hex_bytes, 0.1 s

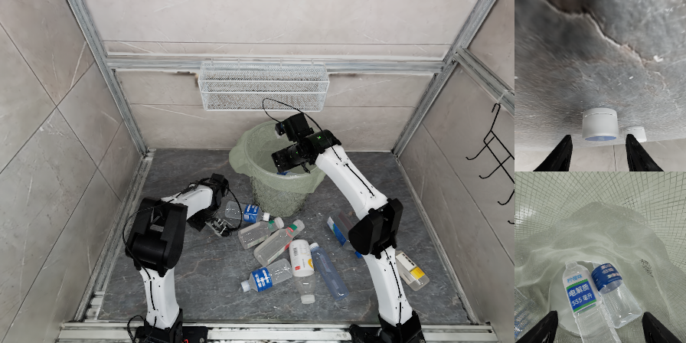R 110 666 623, -18 82 55, 89 -10 44, 78. L -211 844 488, -43 88 19, -46 -3 -89, 48. Camera 874, 1 76 65, 100 -1 0

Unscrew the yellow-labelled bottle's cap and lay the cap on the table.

8827FC74B83D89981E2467E07FE73E841820819782
